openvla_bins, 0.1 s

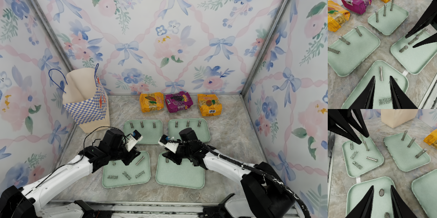R 10 214 823, -71 20 68, 37 -72 59, 35. L -133 206 808, 53 15 84, 67 53 -52, 30. Camera 878, -3 -64 -76

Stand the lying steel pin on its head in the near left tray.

126 126 127 131 123 135 99 127 129 129 123 121 130 86
